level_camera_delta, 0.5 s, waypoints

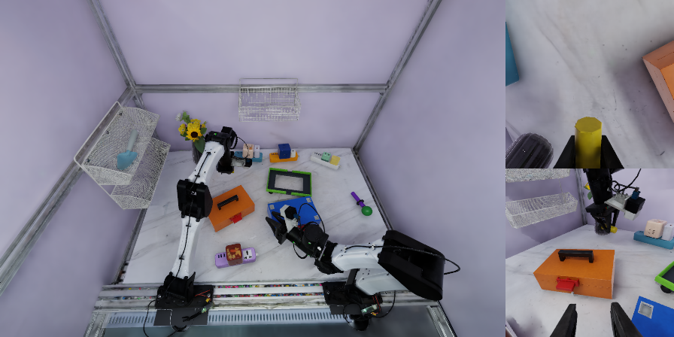R 73 721 362, -72 9 68, 69 11 72, 33. L -112 760 626, 6 98 20, -4 20 -98, 20. Camera 874, 0 77 64, 100 0 0

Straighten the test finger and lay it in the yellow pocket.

R484480510525485496501 L517394407493479477485
